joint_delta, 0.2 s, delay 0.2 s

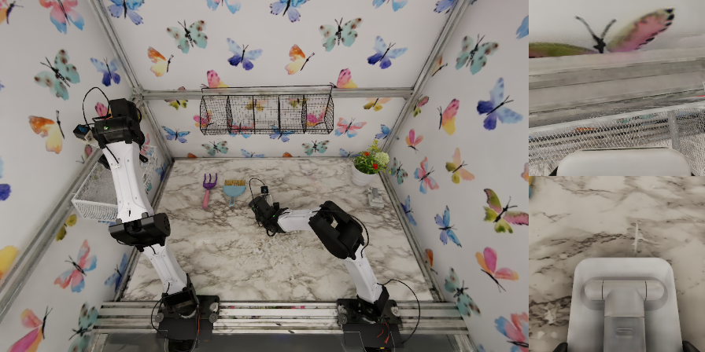R joints 52 128 78 0 33 29, 397 47 23, 77 9 -64, 15 -99 4, 63. L joints 18 112 148 -93 -37 -56, 338 521 391, 23 72 -65, 97 -15 17, 63. Camera -148 28 881, 65 3 -76, 3 -100 -2

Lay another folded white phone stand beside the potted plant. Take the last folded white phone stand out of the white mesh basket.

R500463503494502497459 L498465522495547574459
